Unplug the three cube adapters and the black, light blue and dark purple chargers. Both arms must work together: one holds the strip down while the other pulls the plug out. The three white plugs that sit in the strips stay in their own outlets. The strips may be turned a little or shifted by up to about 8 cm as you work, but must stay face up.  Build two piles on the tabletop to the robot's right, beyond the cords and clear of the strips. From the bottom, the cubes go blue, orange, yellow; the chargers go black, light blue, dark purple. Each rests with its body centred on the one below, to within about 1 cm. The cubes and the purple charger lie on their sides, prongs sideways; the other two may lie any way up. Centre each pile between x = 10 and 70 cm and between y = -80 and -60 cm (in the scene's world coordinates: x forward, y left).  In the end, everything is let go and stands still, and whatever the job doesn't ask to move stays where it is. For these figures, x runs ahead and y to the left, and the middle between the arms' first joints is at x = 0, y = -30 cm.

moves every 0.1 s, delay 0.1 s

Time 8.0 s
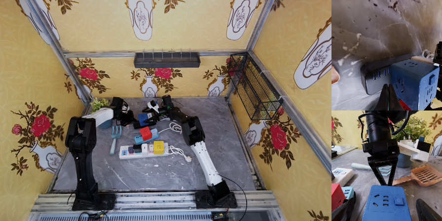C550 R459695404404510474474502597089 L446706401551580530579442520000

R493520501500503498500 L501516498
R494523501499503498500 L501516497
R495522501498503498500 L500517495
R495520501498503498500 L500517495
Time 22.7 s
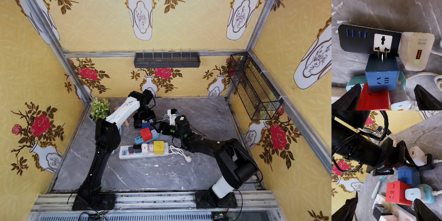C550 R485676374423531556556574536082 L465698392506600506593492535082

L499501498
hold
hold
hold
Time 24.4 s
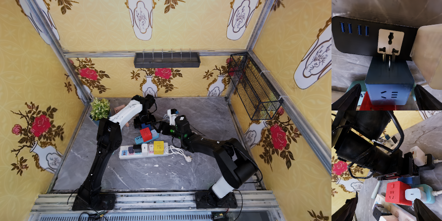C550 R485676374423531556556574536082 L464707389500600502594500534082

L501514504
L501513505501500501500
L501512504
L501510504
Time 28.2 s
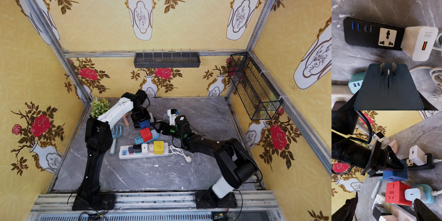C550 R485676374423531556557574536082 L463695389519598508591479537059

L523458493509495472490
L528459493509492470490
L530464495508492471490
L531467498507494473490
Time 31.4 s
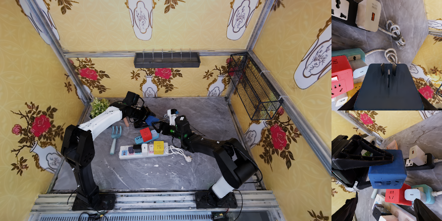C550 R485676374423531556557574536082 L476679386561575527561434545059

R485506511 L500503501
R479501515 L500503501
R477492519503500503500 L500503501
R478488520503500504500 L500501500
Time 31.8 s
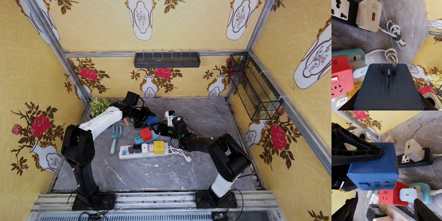C550 R482683376424536554558574533082 L476680386561575526561435545059

R484486516503501504500
R486486514503501503500
R487487512502501503500
R487488512502501503500
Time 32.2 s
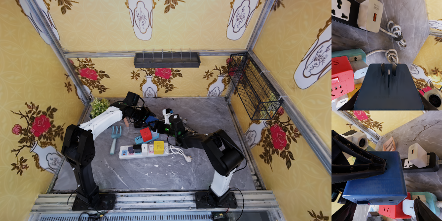C550 R478683380423535554558574534082 L476680386561575526561435545059

R489490511502501503500
R489491510
R489490511
R488488511502500503500
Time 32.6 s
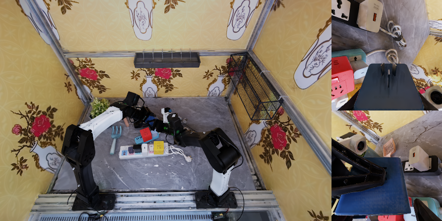C550 R476684382424534555558574534082 L476680386560575526561435545059

R490487509502500503500
R492487506
R493489504
R493489503
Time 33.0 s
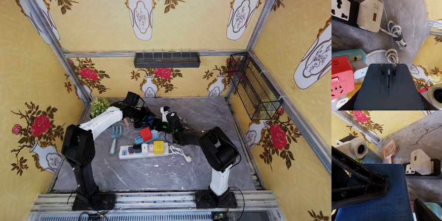C550 R475683384424534555558574535082 L476680386560575526561435545059

R493489503501500502460
R493489503501500502460
R496493503500501501460
R499495504500502501460
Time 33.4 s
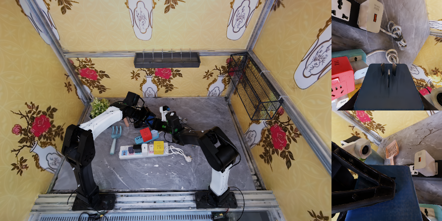C550 R474682383422533554556574536060 L476680386560575526561435545059

R499495504500502501460
R499495503500502501460
R499495503
R500496503
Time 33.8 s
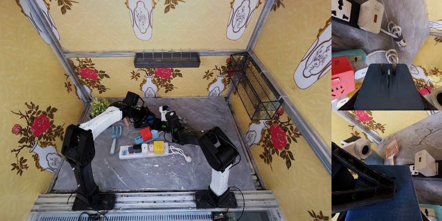C550 R474682384423533554557574536060 L476680386561575526561435546059

R500496503
R500496503
R500496503
R500496503
R500496503
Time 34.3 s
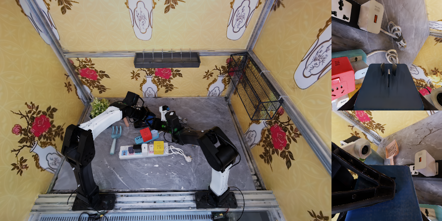C550 R474682384423533554557574535060 L476680386560575527561435545059

R501496503
R501496502
R501497502
R501496502
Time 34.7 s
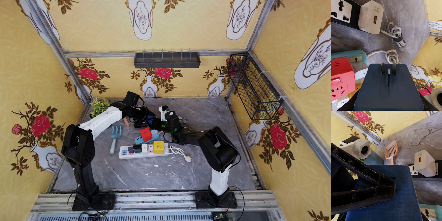C550 R474682384423533555557574535060 L476680386560575527561435545059

R500496502
R501497502
R500497502
R500497501
R500497501
R500497501
R500496501 L501500499499501499532
R500497501 L501500499499501499532
R500497501 L500500499500501499527
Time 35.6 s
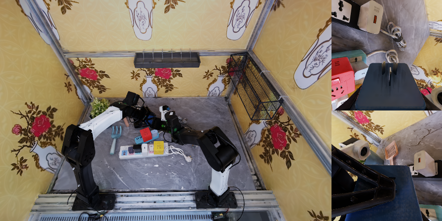C550 R474680385424532557556576533060 L477680386560575526562435545077

R500507493501495497490 L492501505
R500511491500494496490 L491501505
R499511491500494496490 L490501505
R498511491500494496490 L486495502
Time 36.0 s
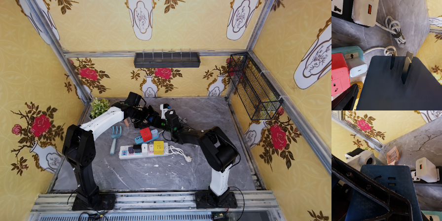C550 R474678387425529559555577532060 L479679385562575525561435544090

R499511491500495496490 L481488499
R500511492499496497490 L474479494
R501511494498498497490 L471470489
R504510495498499497490 L470474486
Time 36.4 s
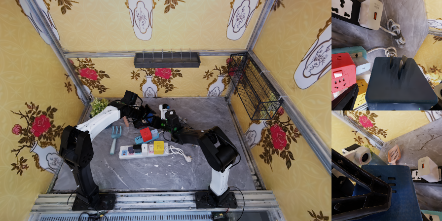C550 R473679385423530556555575536060 L474676384562575526560434545090

R507508497499501497490 L470481485500503501500
R520509497499503494490 L473500484499505502500
R533509497500506492490 L474516481498507502500
R544506497501508490490 L478527481497507502495
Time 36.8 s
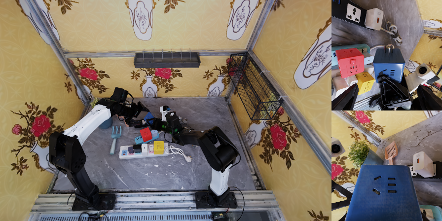C550 R476683384424534556559573535060 L465669381563573527560433543090

R547499497503509489490 L482528483498507501495
R547496498505509489490 L486523488500507501500
R534497499504507491490 L491514493502506500500
R536502498503507490490 L492513496503505500482
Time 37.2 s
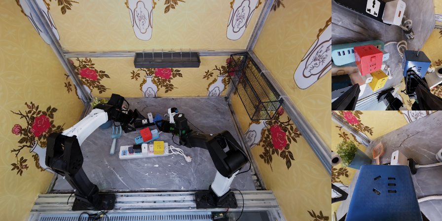C550 R490685383432540561568566532060 L460678375563576519563436544086

R539505498503508489490 L491515496503505499482
R546506495503509488490 L489520495503505500491
R537501498503508490490 L491516497503504500500
R538501499503508490490 L493516498503504500473
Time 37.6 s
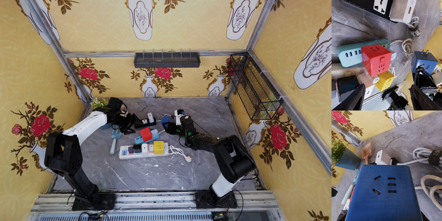C550 R501688382440545566576558530060 L457683372564575516565436542069

R540502498503509489490 L493518498503504499473
R546506495502509487490 L491523497503504500487
R538504497502508489490 L492520498502503500500
R538504498502508489490 L493520498502503500475
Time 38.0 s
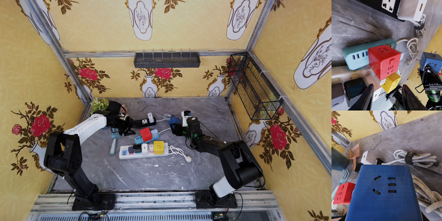C550 R513689382449548571583549526060 L455688371564575515566436539042

R540505496502508489490 L493521499502503500474
R546507494502509488490 L492527497501503500487
R538504496502508490490 L493523498
R537504497502507491490 L494522498501503500484
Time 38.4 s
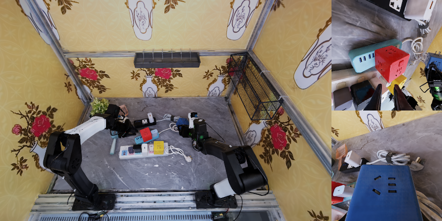C550 R525692381459551576589540521060 L453692369565575515566435537017

R539504496502506491490 L494522499500503500484
R545506495502506490490 L494525497
R535503496502505492490 L494523498
R531502495502503493490 L496520498
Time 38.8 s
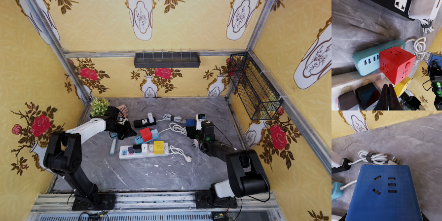C550 R539695381471554579594531514060 L452696369566574515567434535000

R532503494502503493490 L497515500
R540504494503504493490 L498513500
R532501496503503494490 L497513499
R529499497504502494490 L497514498
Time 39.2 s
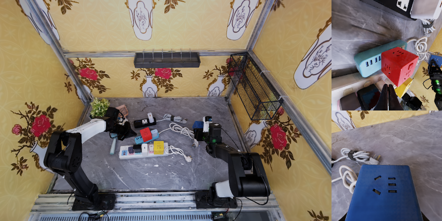C550 R551698379479556580597524509060 L452696369566574515567434534000

R530498499505501493490 L497514498
R537500498504502493490 L498512498
R531500498504502494490 L499507499
R529502498503502494490
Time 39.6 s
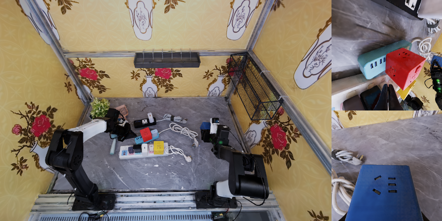C550 R563699378487555583598517505060 L451700368566574513567435535000

R529506497502501494490
R536508496502502493490
R529506497502502495490
R527507498502501494490
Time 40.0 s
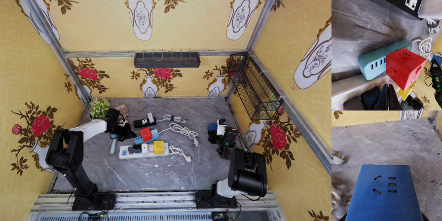C550 R575701377494554584599510501060 L451700368566574513567435535000

R529508499503501494490
R530509498502501494490
R527513498502502495490
R518513501503500496490
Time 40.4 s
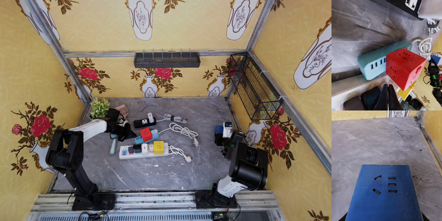C550 R586705376501554584600504497060 L451700368566574513567435535000

R510512502503499497490
R504512501503499499490
R501509502503499499490
R500508503503499500490
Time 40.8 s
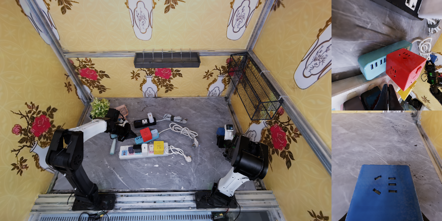C550 R589711376502554584600501497060 L451700368566574513567435535000

R499506502
R499505501
R499505501
R499508500
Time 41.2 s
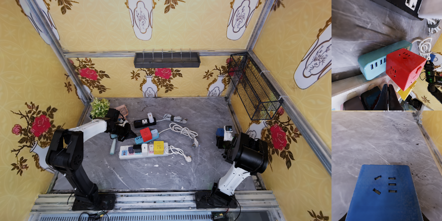C550 R590713376502552585600500498060 L451700368566574513567435535000

R499506500
R499505499
R499507498
R499507498
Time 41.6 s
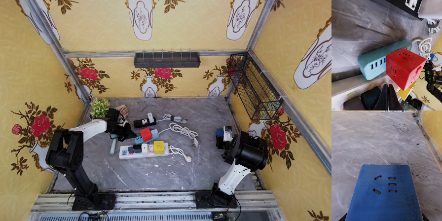C550 R590715377502551586600499498060 L451700368566574513567435535000

R498506497
R498506496498501503490
R497506496498501503490
R497506496498501503490
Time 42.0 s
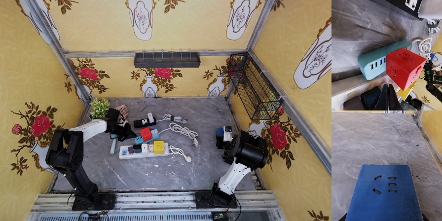C550 R590715377502550587600499499060 L451700368566574513567435535000

R498506496498501503490
R498506497498501503490
R498506497498501503490
R498506497498501503490
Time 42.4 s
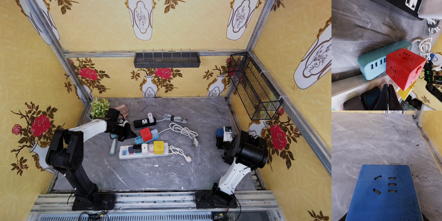C550 R590715377502550587600499498060 L451700368566574513567435535000

R499506497498501502490
R498506497497501502490
R498505497497501502490
R499506496497501502490
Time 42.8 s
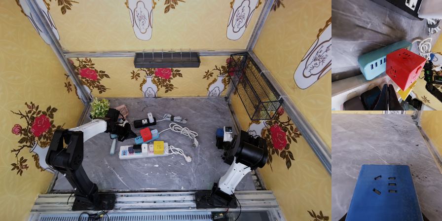C550 R590715377502549587600500498060 L451700368566574513567435535000

R500505496497501501490
R499505496
R499505497
R499505496497500501529
R500505497497500501529
